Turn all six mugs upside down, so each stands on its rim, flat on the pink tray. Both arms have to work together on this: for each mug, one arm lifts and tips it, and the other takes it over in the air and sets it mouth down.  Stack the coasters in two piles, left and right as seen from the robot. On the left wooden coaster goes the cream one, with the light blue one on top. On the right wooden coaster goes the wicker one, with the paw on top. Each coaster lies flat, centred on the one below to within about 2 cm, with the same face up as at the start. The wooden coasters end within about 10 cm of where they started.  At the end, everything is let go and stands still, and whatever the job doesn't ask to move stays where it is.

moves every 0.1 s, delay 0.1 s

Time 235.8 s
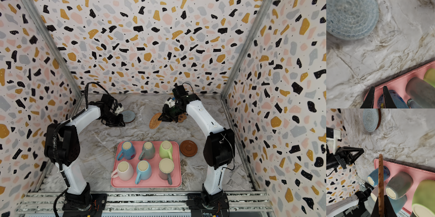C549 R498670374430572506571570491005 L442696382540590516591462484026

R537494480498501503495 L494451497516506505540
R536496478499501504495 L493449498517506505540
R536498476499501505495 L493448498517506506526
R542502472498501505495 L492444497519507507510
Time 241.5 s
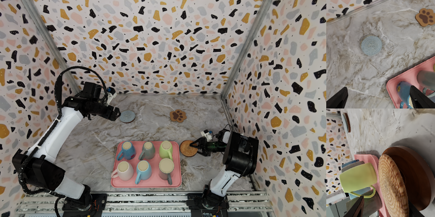C549 R547707353418552522550585484055 L435658379525582551590499457091

R508499501502499487500
R512498502500499482500
R515497503499499478500
R521498503497500477500
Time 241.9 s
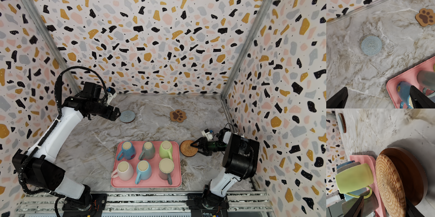C549 R549707353423559523557580485055 L435658379525582551590499457091

R526498503496501476500
R531497499496502479500
R533497496496503482500
R531482493496502487500
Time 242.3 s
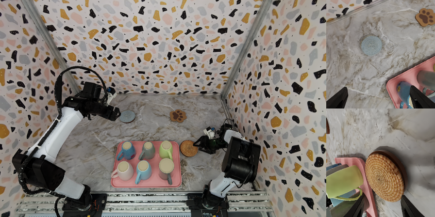C549 R555707353435573521571568483055 L435658379525582551590499457091

R528467492498501491500
R513470508500497489506
R499482521501495487506
R489496531500493484500
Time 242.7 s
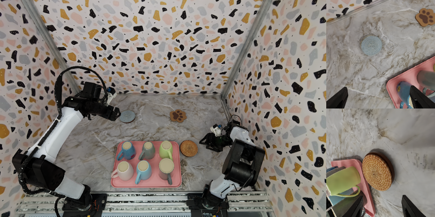C549 R562700355443579522577561481059 L435658379525582551590499457091

R492501525499496488500
R497504532500499487500
R497504538502501485500
R493504547504500483500
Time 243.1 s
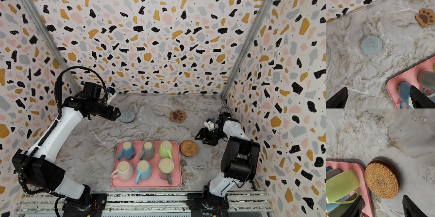C549 R557700362449584517584553487060 L435658379525582551590499457091

R494502538505500486500
R497502539506502487500
R498502542506503486500
R494502551508502484500
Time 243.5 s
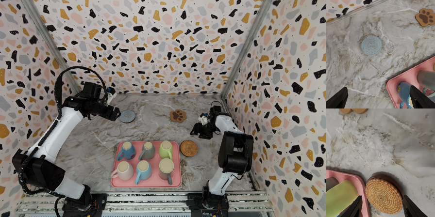C549 R553702371458589517589544492060 L435658379525582551590499457091

R494500542507501487500
R495499541508502487500
R497499544509503487500
R494500552511502485500
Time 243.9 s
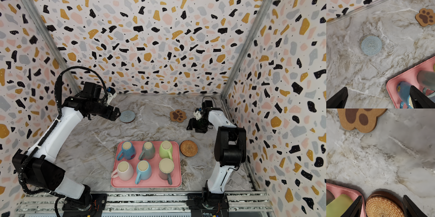C549 R549703382467592520594535496060 L435658379525582551590499457091

R494499543510502488500
R494498543510503488500
R495497546511504488500
R492496555514504487500
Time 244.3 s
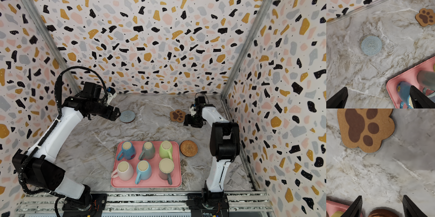C549 R545705392475594525597526499060 L435658379525582551590499457091

R493496544512503490500
R492496544513503490500
R493495548514504490500
R491494557516504489500
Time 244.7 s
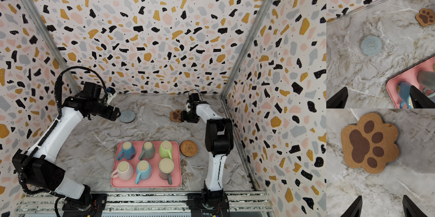C549 R542706402483594531598517501060 L435658379525582551590499457091

R492493546514504491500
R491493545515504492500
R492492548516505492500
R489491557518505492500
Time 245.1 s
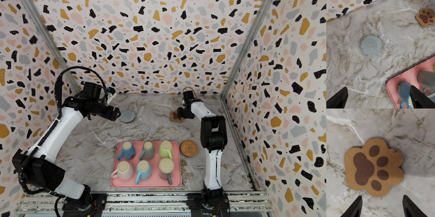C549 R538708413489592539599511503060 L435658379525582551590499457091

R491491547516505494500
R491495545516505494500
R491498545516506495500
R490499550517506495500
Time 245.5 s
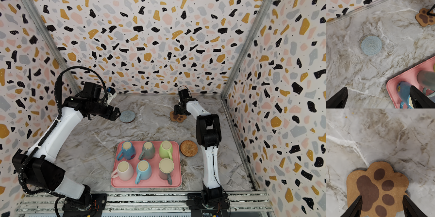C549 R535710424494588547600505504060 L435658379525582551590499457091

R491498545516506496500
R495499532514505497500
R499499523512505498500
R501499518511505498500
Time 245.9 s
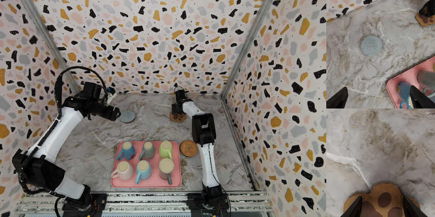C549 R532715432497585553600502503060 L435658379525582551590499457091

R502503514508505498500
R501505512507504498500
R501505512507504498500
R501506511506504499500
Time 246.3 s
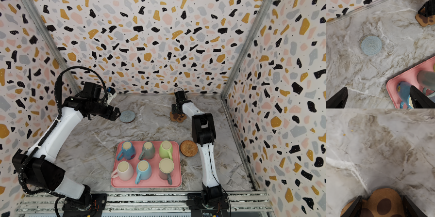C549 R532716433497583556600502502060 L435658379525582551590499457091

R501508509505504498500
R501511508504504498500
R501513507503504498500
R501513506503504498500
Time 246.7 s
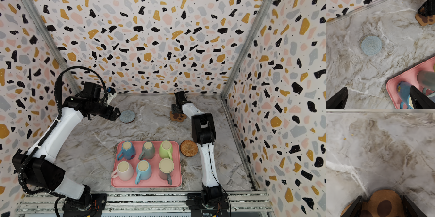C549 R532716434497581558600502502060 L435658379525582551590499457091

R501513504502503498500
R501513503501503498500
R501513502501503498500
R501513502500503498500
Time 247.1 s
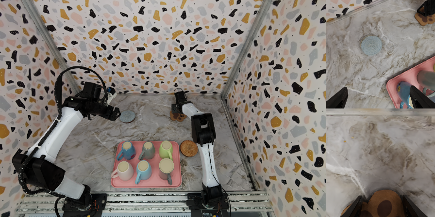C549 R532716435498580560600502502060 L435658379525582551590499457091

R501513502500503498500
R501513500500503499500
R501512499
R501512497
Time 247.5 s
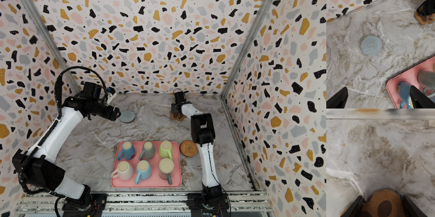C549 R532716437500578562600500500060 L435658379525582551590499457091

R501512496497501500500
R501512495496501500500
R501511494496500500500
R501510492495500500500
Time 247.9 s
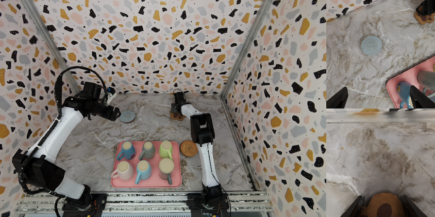C549 R532717438501577564600500498060 L435658379525582551590499457091

R500509491494499500500
R500509491494499500500
R501494495497499500500
R501480499499500501500
R500484490
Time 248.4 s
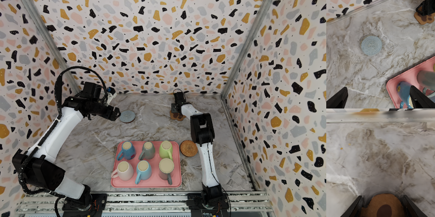C549 R532717437501578563600500498060 L435658379525582551590499457091

R498487483
R497487476
R496486472
R495486471
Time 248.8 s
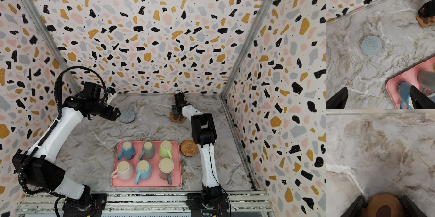C549 R533717432501579562600501498060 L435658379525582551590499457091

R495486471
R496487469
R497488469
R498489469502500499500
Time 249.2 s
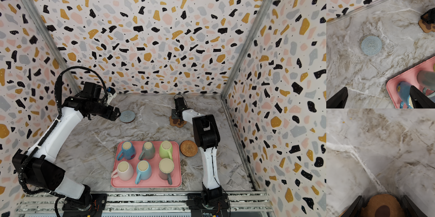C549 R532717423501579561600501497060 L435658379525582551590499457091

R499489470
R499489472
R500490473502500498500
R500491476501500498500
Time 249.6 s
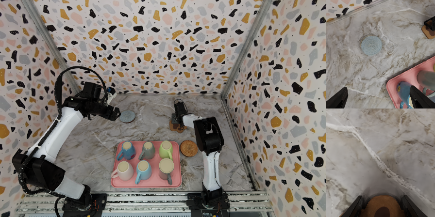C549 R532717413501579561600501497060 L435658379525582551590499457091

R500493477
R500493483
R501494488500500498500
R502492499
